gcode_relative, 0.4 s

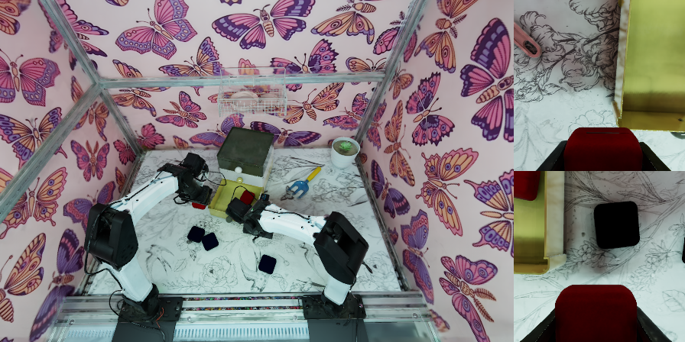R 252 -71 83, 36 -11 -92, -25 -97 2, 60. L 367 167 112, 24 -8 -97, -26 -97 1, 55. Camera -126 -66 895, 63 1 -78, -1 -100 -2

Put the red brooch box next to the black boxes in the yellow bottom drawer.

T1 G91 G1 X4.0 Y-15.9 Z5.7 A-0.4 B0.2 C7.1 S56.1
T2 G91 G1 X-21.9 Y-39.2 Z3.8 A0.0 B0.1 C-2.2 S51.0
